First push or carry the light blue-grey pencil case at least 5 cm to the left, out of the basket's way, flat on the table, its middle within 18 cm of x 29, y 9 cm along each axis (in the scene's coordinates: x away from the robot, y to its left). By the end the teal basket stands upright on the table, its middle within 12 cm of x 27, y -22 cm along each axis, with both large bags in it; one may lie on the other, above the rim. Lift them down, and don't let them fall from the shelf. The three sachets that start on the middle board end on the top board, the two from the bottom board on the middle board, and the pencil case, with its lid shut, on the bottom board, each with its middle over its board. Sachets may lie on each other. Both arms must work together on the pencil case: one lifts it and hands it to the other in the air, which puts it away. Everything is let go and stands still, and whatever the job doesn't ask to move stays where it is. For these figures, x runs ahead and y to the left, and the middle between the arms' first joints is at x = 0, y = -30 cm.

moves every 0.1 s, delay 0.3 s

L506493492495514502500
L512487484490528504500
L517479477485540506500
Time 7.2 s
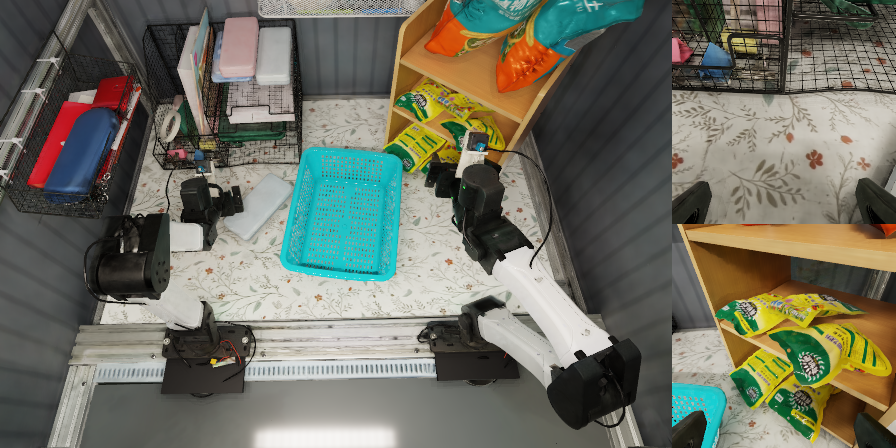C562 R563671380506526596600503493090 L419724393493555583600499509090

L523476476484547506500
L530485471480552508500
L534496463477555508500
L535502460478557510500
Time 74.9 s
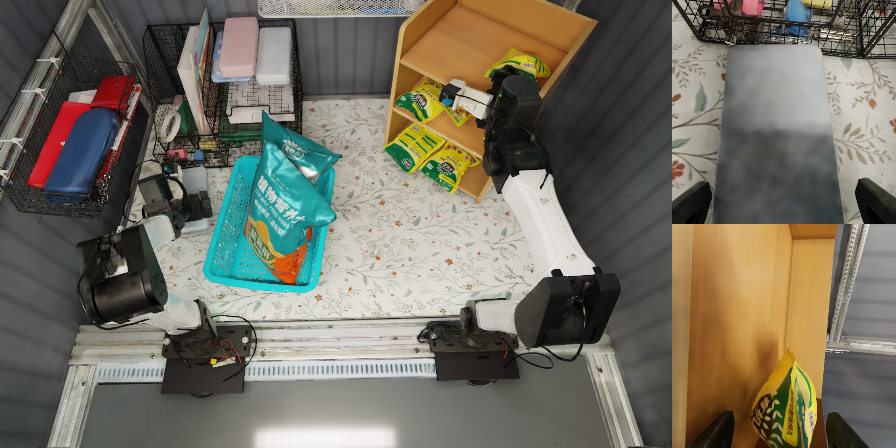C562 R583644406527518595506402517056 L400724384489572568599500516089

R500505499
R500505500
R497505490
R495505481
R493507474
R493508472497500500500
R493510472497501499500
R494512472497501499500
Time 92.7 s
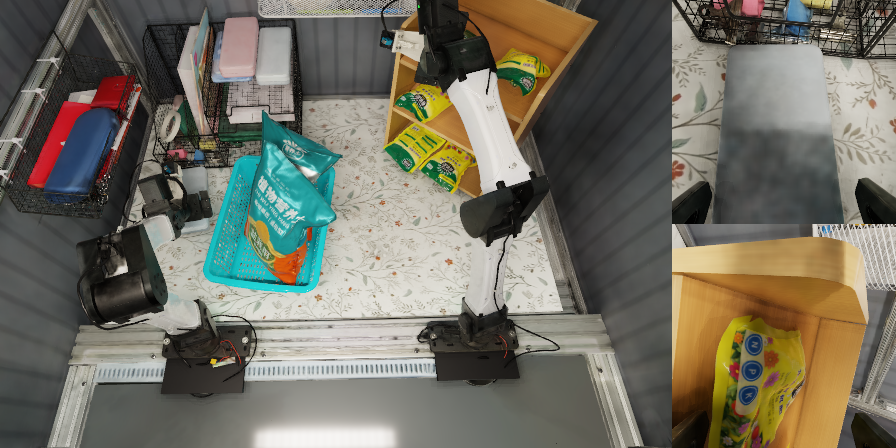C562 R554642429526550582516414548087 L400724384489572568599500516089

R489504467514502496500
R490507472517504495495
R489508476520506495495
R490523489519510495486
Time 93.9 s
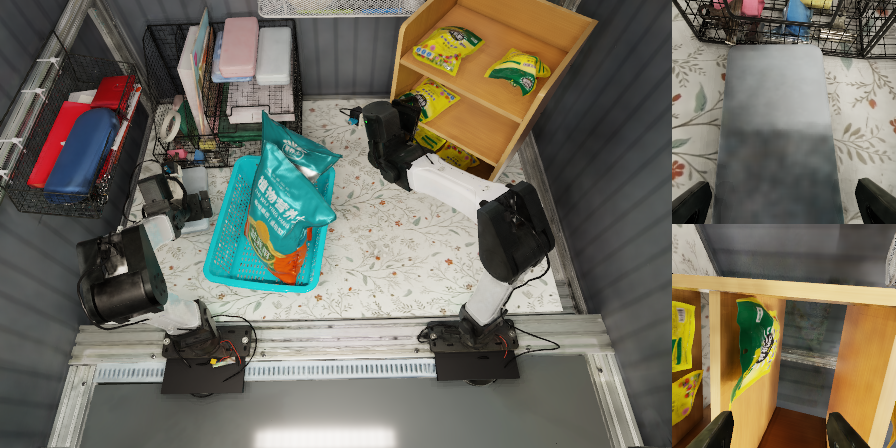C562 R541678416545522587507402521052 L400724384489572568599500516089

R503493492504503500500
R502499491
R502500491499502497500
R501501492499501497500
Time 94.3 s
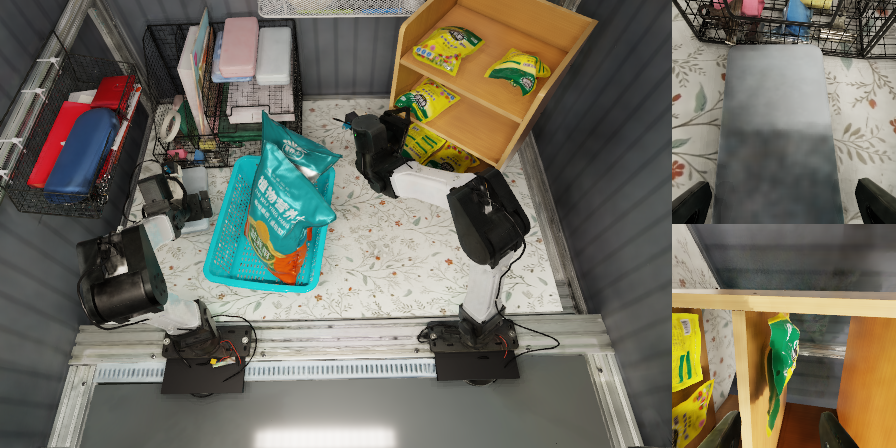C562 R540681417550516585509401513047 L400724384489572568599500516089

R501499494
R501498496
R501496498
R500496500
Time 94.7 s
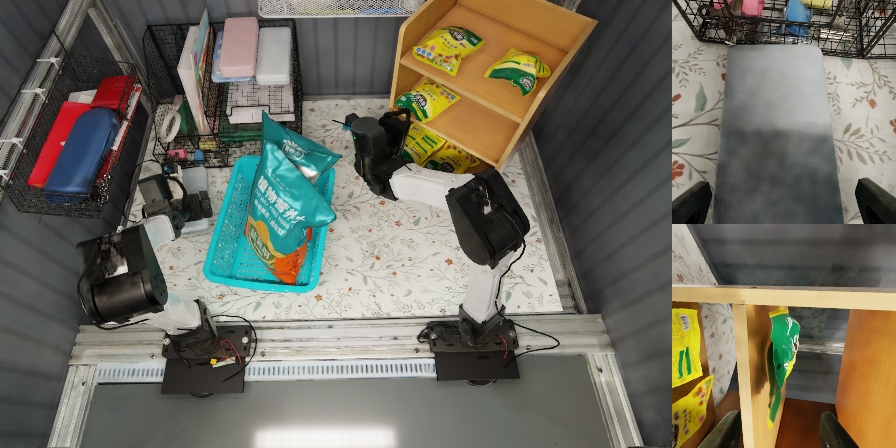C562 R540682416552515584508401513047 L400724384489572568599500516089

hold
hold
hold
hold
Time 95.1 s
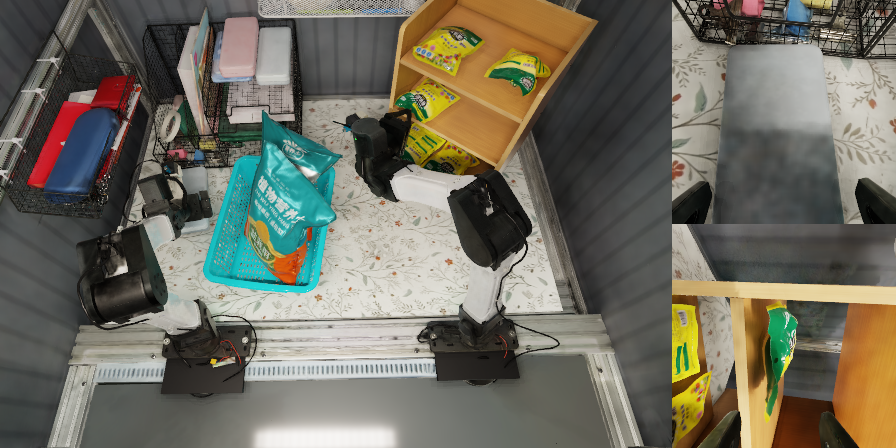C562 R541681415552515584507401513047 L400724384489572568599500516089

R503503506
R507505512
R509505516
R510506518499500500500
R509507519
R506508519
R505509520
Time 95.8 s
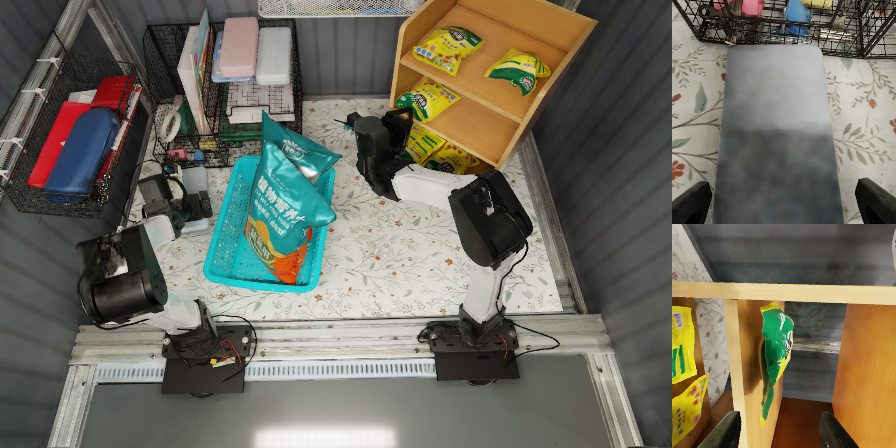C562 R542680416552514584508401512047 L400724384489572568599500516089

R505509520
R506509520
R506508520
R506509520
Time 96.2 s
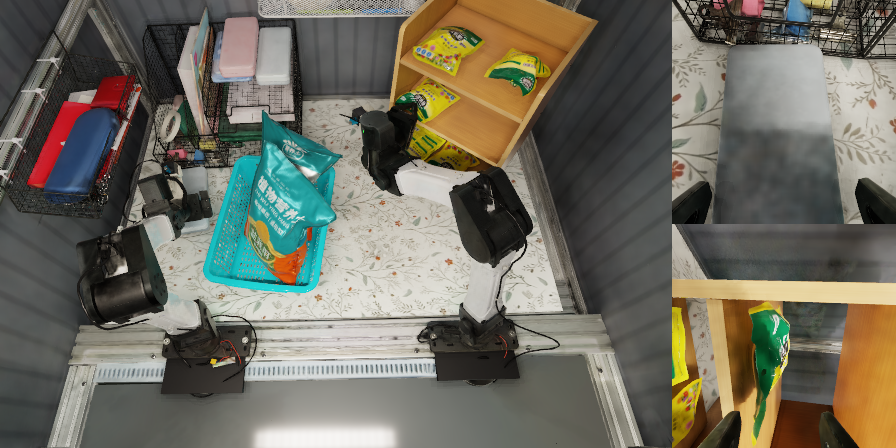C562 R545680420552514584508401512047 L400724384489572568599500516089

R505510520
R506511519
R506511519
R506508518
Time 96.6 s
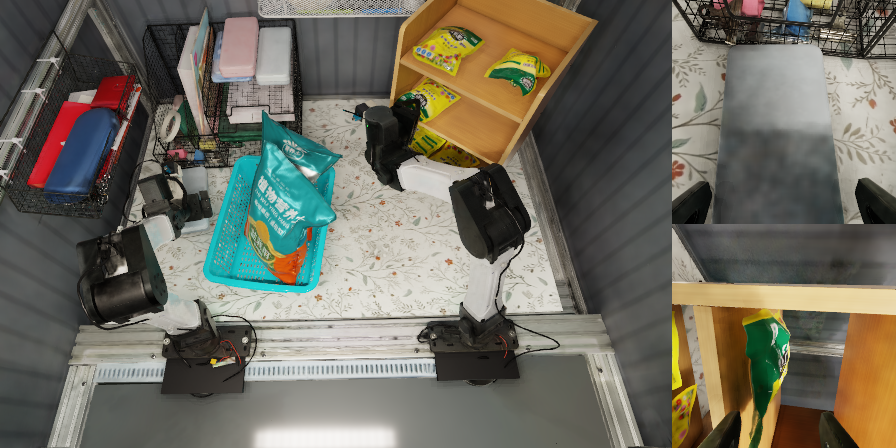C562 R547681423552515584508401513047 L400724384489572568599500516089

R505506518
R503505515
R502505513
R502505511
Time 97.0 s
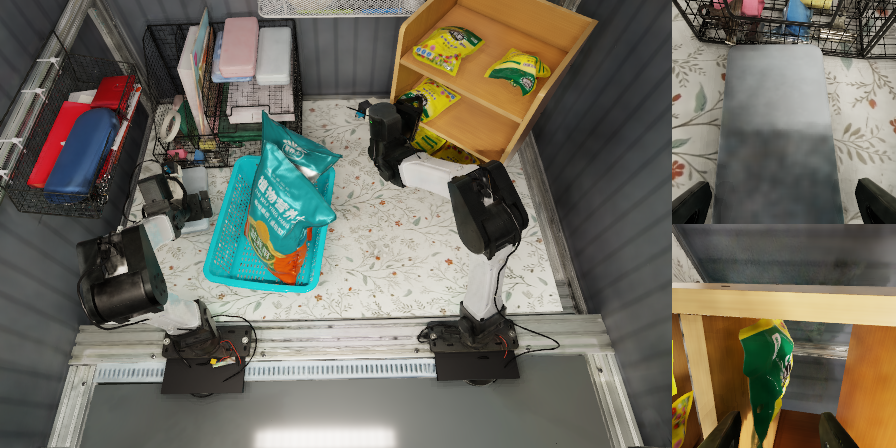C562 R548681426552515584508401513047 L400724384489572568599500516089

R501505510
R501505510
R501505510
R502505508
R501505504
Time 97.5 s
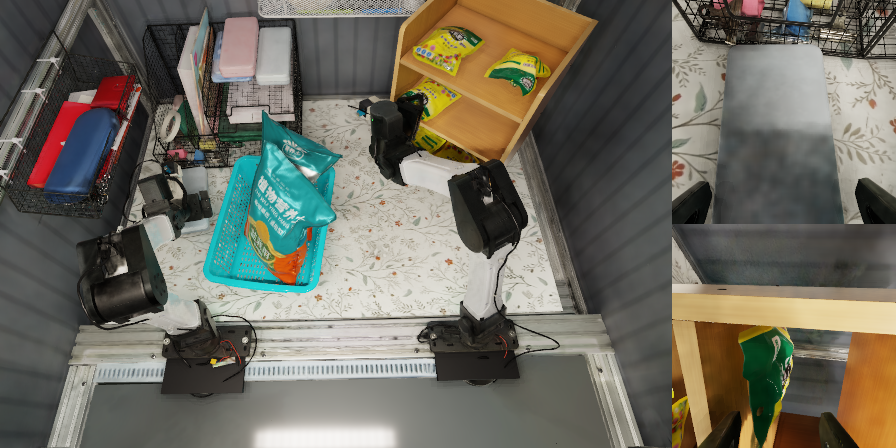C562 R549681427552515584508401513047 L400724384489572568599500516089

R500505501
R499504500
R499502500
hold
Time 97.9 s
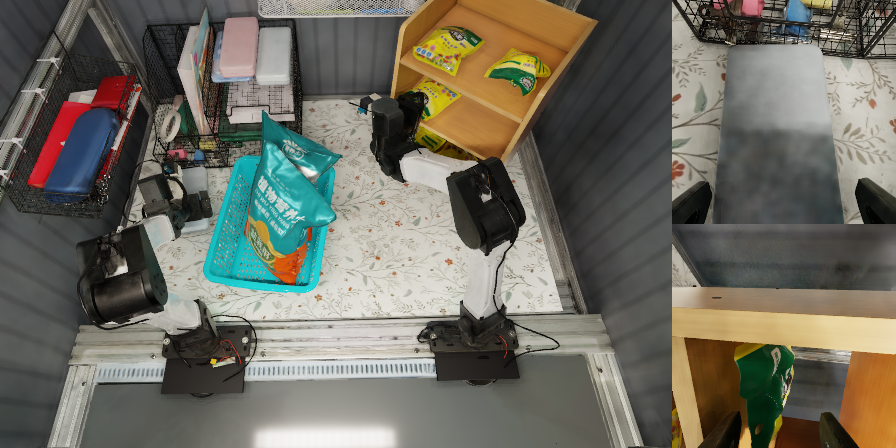C562 R549682430552515584508401513047 L400724384489572568599500516089

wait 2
R500501499500500499494
R500500499500500499494
R500501500500500500488
R500501499500500500488
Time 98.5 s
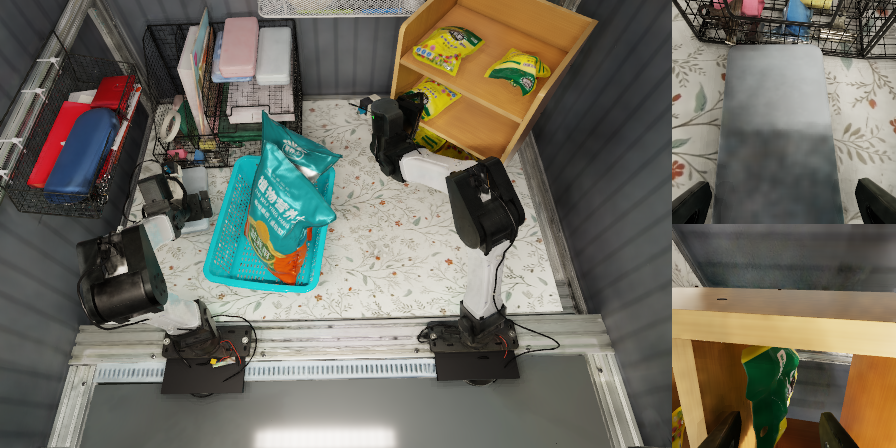C562 R549682430552515584508401513045 L400724384489572568599500516089

R500500499500500500488
R500498499501500500490
R500498499501500500489
R500498499501500500493
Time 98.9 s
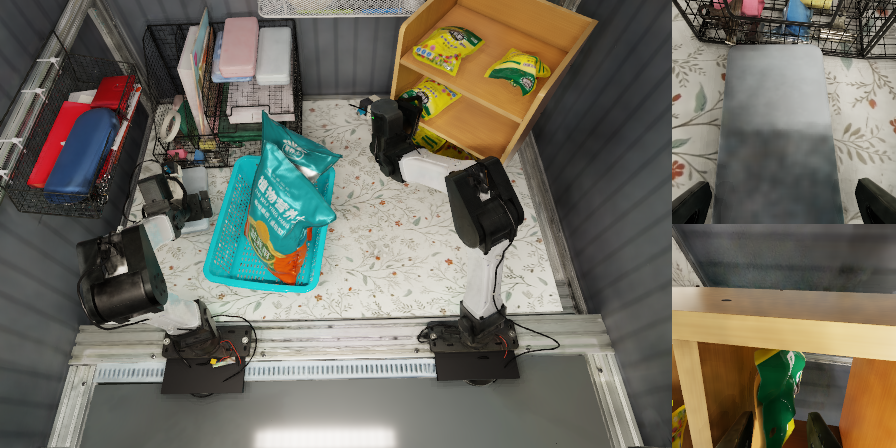C562 R549683430552515584507401514029 L400724384489572568599500516089

R501499499500501500488
R501500499499501500494
R501501498499501499488
R501501498498501499494
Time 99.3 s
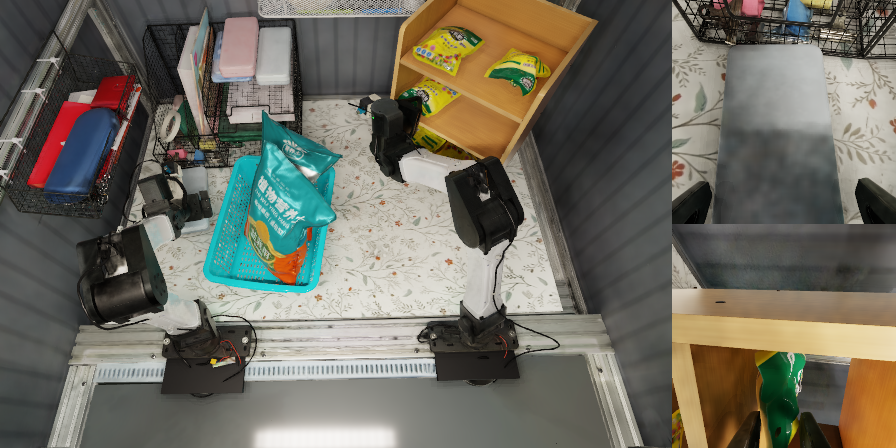C562 R549682430552514584508401512023 L400724384489572568599500516089

R501502498498501499494
R502502498498501499494
R502502499498501499504
R502502499
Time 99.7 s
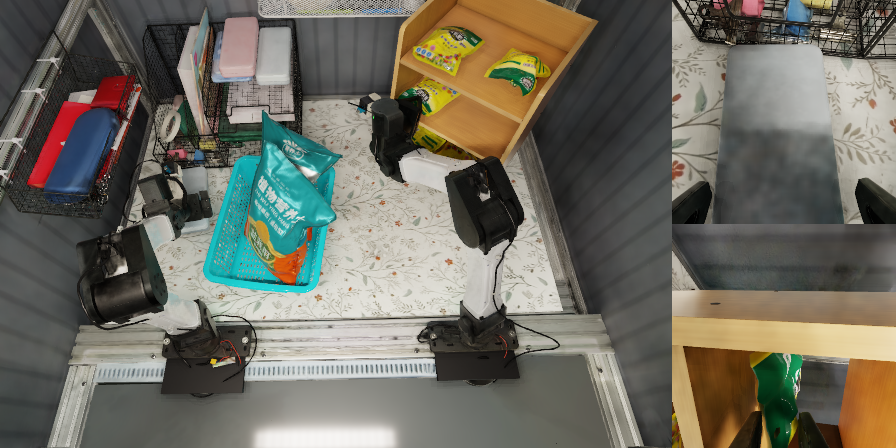C562 R549682430552514585508401511021 L400724384489572568599500516089

R502502498
R501502498
R501502498
R502502498
R502502499
